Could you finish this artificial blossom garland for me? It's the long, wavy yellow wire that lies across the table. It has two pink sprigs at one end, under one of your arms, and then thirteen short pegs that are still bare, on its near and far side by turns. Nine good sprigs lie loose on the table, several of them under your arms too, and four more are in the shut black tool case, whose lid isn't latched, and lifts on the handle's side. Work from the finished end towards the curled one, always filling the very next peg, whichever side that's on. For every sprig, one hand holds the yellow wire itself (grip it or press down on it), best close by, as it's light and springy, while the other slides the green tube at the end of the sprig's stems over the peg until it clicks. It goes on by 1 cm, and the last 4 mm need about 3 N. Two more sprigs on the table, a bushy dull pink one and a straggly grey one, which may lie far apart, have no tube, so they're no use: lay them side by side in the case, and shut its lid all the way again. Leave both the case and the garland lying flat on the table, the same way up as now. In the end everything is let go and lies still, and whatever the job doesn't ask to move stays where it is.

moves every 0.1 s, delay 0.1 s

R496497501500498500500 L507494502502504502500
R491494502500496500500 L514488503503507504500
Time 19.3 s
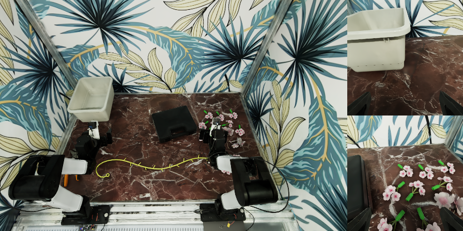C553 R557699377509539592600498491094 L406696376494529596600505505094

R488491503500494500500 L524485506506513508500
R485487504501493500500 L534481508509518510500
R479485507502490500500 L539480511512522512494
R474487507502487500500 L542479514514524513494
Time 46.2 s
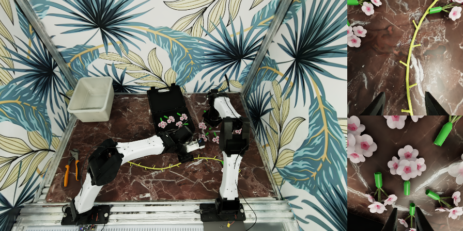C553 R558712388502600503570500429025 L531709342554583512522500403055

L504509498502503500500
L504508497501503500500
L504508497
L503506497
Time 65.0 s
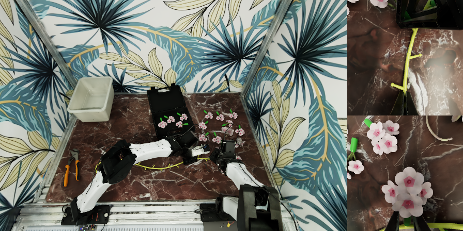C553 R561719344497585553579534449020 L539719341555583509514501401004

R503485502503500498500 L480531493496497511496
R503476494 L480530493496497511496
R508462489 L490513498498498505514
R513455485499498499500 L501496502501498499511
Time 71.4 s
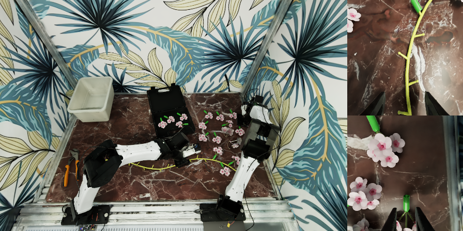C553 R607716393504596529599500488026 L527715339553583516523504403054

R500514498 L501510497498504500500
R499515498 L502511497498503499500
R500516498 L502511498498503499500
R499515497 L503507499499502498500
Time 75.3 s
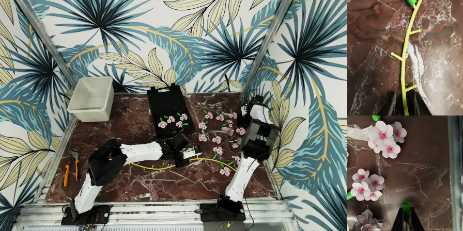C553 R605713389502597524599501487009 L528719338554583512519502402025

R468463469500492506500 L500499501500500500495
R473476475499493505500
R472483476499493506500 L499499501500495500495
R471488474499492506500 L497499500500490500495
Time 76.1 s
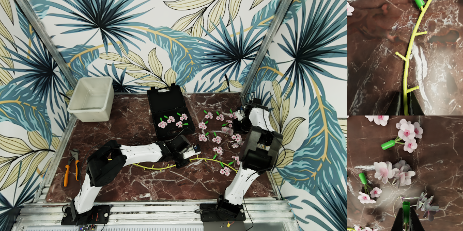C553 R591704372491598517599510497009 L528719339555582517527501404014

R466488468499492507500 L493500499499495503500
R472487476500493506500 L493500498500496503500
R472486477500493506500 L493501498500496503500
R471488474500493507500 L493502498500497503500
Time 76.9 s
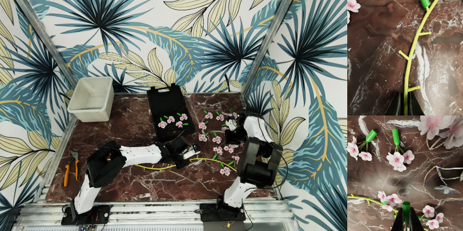C553 R575703354480598509598519507009 L528719339554582520533502405014

R466491467497493508500 L495503498
R472490474498494507500 L496503498
R472490473498494507500 L496503497499501502486
R470492471498494507500 L497503497499501502486
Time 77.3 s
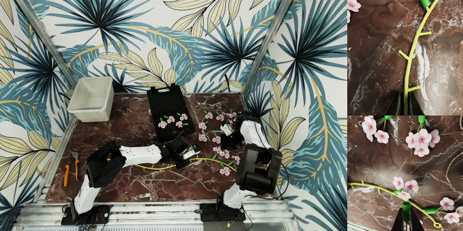C553 R568703346475597504596524512009 L527719339553582521533502406009

R465494464497494508500 L498503497499501502495
R472492472498495507500 L498503497
R475502476498496507500 L498503498
R476512478497497506500 L499502498
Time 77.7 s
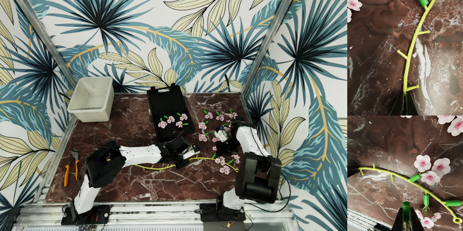C553 R560703336471596499594529517009 L527719339553582521533503406004

R473520474497497507500 L499502498
R480513484499498505500 L499502499
R486512495503500504500 L496505498498500503496
R491512503504500503500 L494508497498500504496
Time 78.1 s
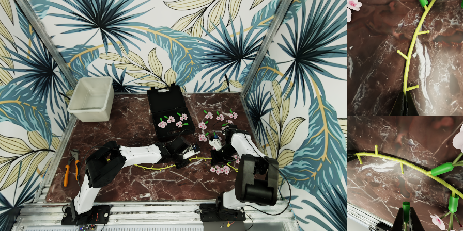C553 R554711328468594491592534519009 L527719339553582521533503406004

R491515502503500503500 L492510496497500505496
R492513503503500503500 L491511495497500505496
R493510505502501503500 L489515494497500506496
R494505507502501503500 L487517493496500507496
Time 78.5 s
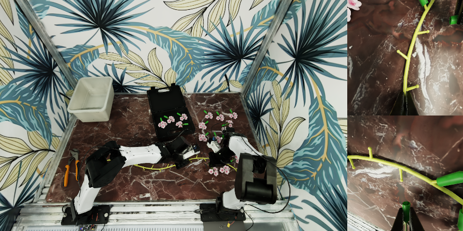C553 R552716328467594492592533520009 L527719339553582521533502406004

R494502508501501503500 L485520492496500508496
R494501507501501503500 L483522491495500509496
R494500506500501503500 L482524490495500510496
R494499507501501503500 L480526490494500511496
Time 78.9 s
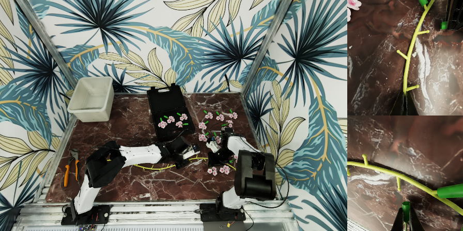C553 R552718330467594493592534520009 L527719339553583521533502406004

R494498506501500503500 L479528489494500512496
R495497506501500503500 L479528489494500512496
R496496505501501503500 L480528488494500511496
R496495504501501503500 L479528489494500511496
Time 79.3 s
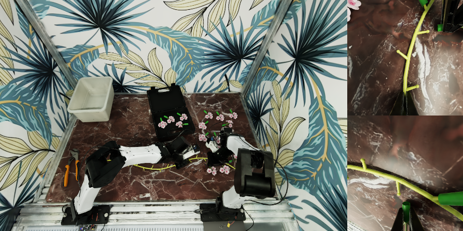C553 R551719330467594493592534520009 L527719339553583520533502406004

R496495504 L480528489494500511496
R496495504 L480528489494500511496
R497496504 L480528488494500511496
R498496503 L480528488494500511496
R499498501 L480528489494500511496
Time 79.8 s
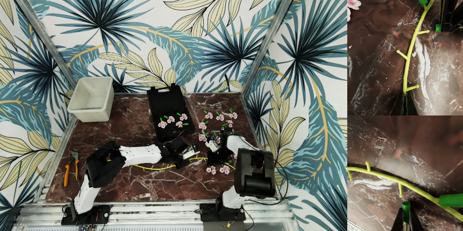C553 R551718331465593494591535520009 L527719339553583520533502406004

L479528489494500511496
L479528489494500511496
L480528489494500511496
L480528488494500511496
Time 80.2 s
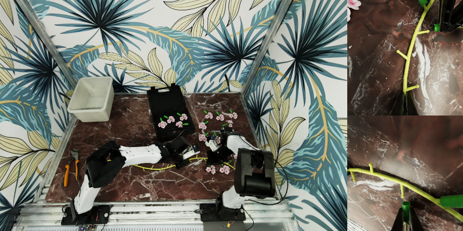C553 R550718331464593494591536520009 L527719339553583520533502406004

L480528489494500511496
L480528489494500511496
L479528489494500511496
L480528488494500511496
R498500502 L480528489494500511496
R496501504 L480528489494500511496
R495502506 L480528489494500511496
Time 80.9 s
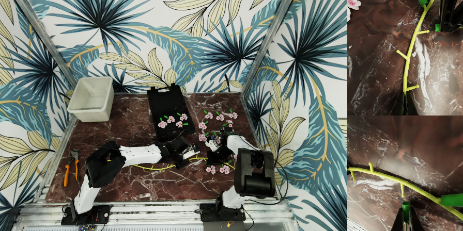C553 R550718331464593494591536519009 L527719339553583520533502406004

R495502505 L480528488494500511496
R497501504 L480528488494500511496
R499500504 L480528489494500511496
R499500503 L479528489494500511496
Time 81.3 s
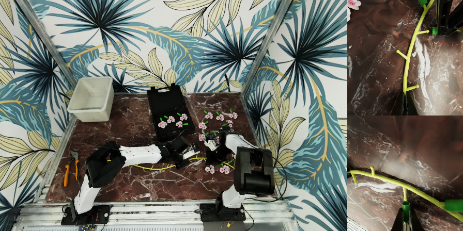C553 R549719332464593492591536518009 L527719339553583520533502406004

R499500503 L479528489494500511496
R499500503 L480528488494500511496
R499500503 L480528488494500511496
L480528488494500511496
L480528489494500511496
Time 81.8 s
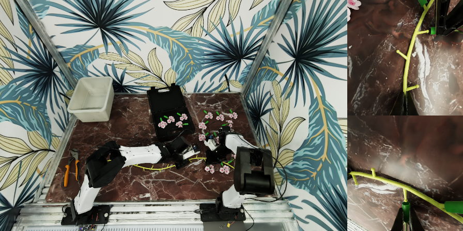C553 R549719332465593493591536519009 L527719339553583520533502406004

L480528489494500511496
L480528489494500511496
L480528489494500511496
L480528489494500511496
R499499502501500501500 L480528489494500511496
R498499505502500501500 L480528488494500511496
R497499508504500502500 L480528488494500511496
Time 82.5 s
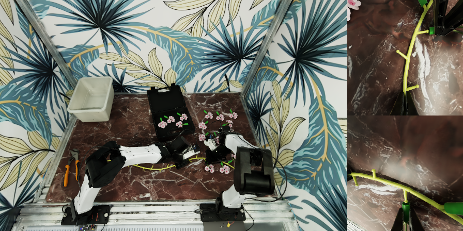C553 R549719333464593494591536519009 L527719339553583520533502406004

R497499508504500502500 L480528489494500511496
R498499506503500502500 L479528489494500511496
R499499504 L480528489494500511496
R499499503 L480528489494500511496
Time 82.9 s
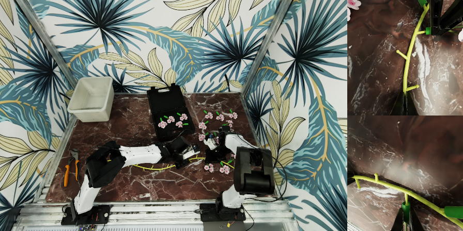C553 R548719334463593496591537520009 L526719339552583520533502406004

R499499503 L480528489494500511496
R499499503 L480528489494500511496
R499499503 L480528488494500511496
R499499503 L480528488494500511496
R499499502 L480528489494500511496
R499499502 L480528489494500511496
R498499502 L480528489494500511496
R498499502 L480528489494500511496
R498499502 L480528489495500511496
R499499502 L480528489495500511496
R499499502 L481528489494500511496
R499499502 L480528489494500511496
R499499502 L481528489494500511496
L481528489494500511496
L481528490494500511496
L481528490495500511496
L481528490495500510496
L481528489495500510496
L481528489494500510496
R500500505499500499500 L481528489494500510496
R499500509499500498500 L482528489495500510496
R499499516502500498500 L483528485494502510496
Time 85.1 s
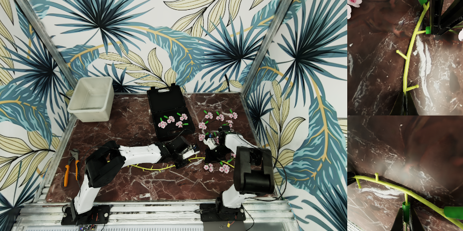C553 R548718335462592495590538520009 L526719340552583521534502406004

R499498519505500498500 L485529481493504510496
R500497520507501498500 L486529477493506510496
R500496522508501498500 L488529473492507509496
R500496524509501498500 L488529471491508509496
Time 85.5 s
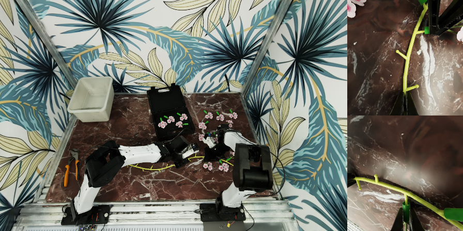C553 R547719336462592494590538520010 L525719340551583521535502407004

R500495527511500498500 L489529469491509509496
R500494529512500499500 L490529466490510509496
R500494532513500499500 L491529464490511509496
R500493534514500499500 L492529462489512508496
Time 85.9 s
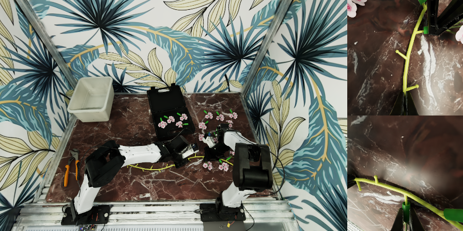C553 R547719337462592494590538520010 L525719340551583521536502407004

R500493534514500499500 L492529462489512508496
R500493533514501499500 L491529462489512508496
R500492532514501499500 L491529462489511508496
R500492532514501499500 L491529462489512508496
R500493532514500499500 L491529462489512508496
R500492532514500499500 L491529462489512508496
R500492532514500499500 L491529462489512508496
R500492531514500499500 L492529462489512508496
R500493531514500499500 L492529462489512508496
R500492534515500499500 L492529459489513508496
R500492538517500499500 L493529456488514508496
R500491541518500500500 L494529453488515508496
R500491543520500500500 L495529451487516508496
R500491546521500500500 L495529448486517507496
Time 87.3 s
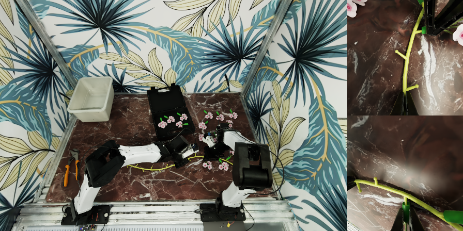C553 R547719337462592495590538520010 L525719341551583522536502407004

R500491546521500500500 L495529448486517507496
R500491545521500500500 L496529447486517507496
R500491544520500500500 L496529447486517507496
R501491544520500499500 L496529446486517507496
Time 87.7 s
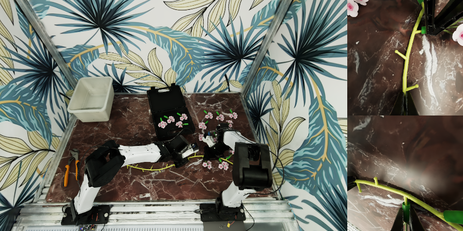C553 R546719338461592496590539521010 L525719341551583522536502407004

R501491544520500499500 L496529446486517507496
R501490544520500499500 L496529446486517507496
R501490544520500499500 L496529447486517507496
R501491544520500499500 L496529446486517507496
R501490544520500499500 L496529446486517507496
R500494543514501497500 L496529446486517507496
R499497542508501496500 L496529446486517507496
R499497541508501496500 L496529446486517507496
R501496537510501496500 L497529445486518507496
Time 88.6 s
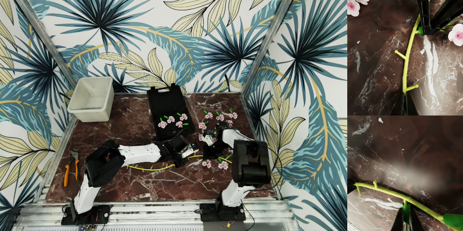C553 R546719340462592491590539519010 L525719341550583523537503407004

R502494534520501498500 L498529444486518507496
R504491533527500501500 L497529444486518507496
R505490532533500503500 L498529445486518507496
R505488530536499504500 L498529445486518507496
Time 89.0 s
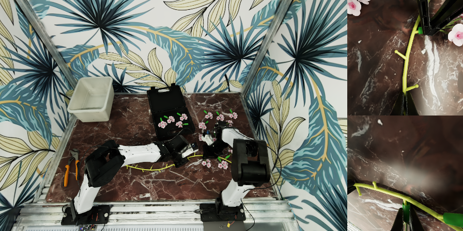C553 R546719340461592498590539521009 L525719342550583523537503407004

R504488530530499503500 L498529444486518507496
R504489530524499500500 L497529444486518507496
R502492533513499497500 L496530445486518507496
R501493534506500495500 L496530445486518507496
